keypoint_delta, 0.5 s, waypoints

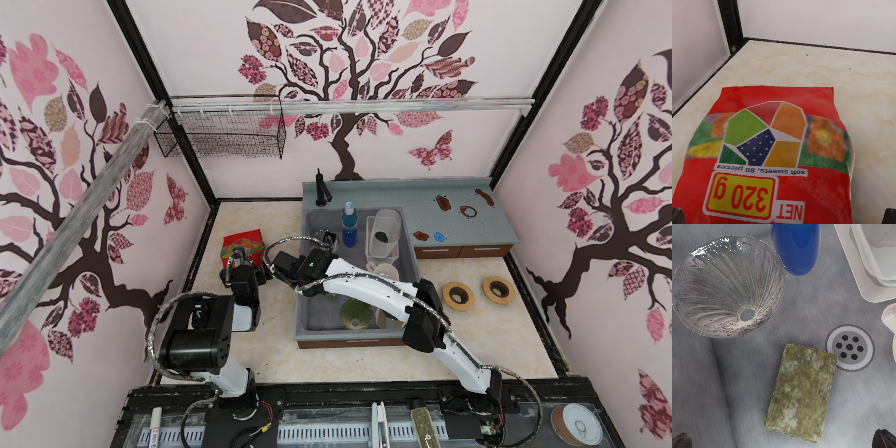R -36 731 440, 16 74 66, 95 6 -30, 90. L -301 799 505, -30 32 90, 95 4 30, 95. Camera 885, -1 77 64, 100 1 0

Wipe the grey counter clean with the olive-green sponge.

R503515500515503505521487496 L500500500
